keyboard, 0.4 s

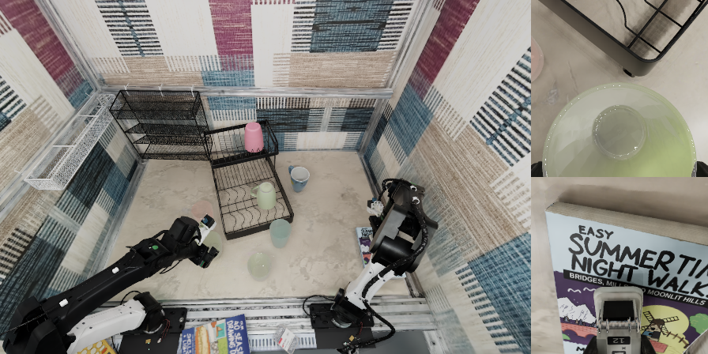R 414 813 363, -2 98 -18, 99 4 11, 24. L -219 792 324, 30 85 44, 82 0 -57, 93. Camera 882, -1 78 63, 100 1 0

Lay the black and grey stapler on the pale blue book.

R> f1 x24 L> d5 f11 w6
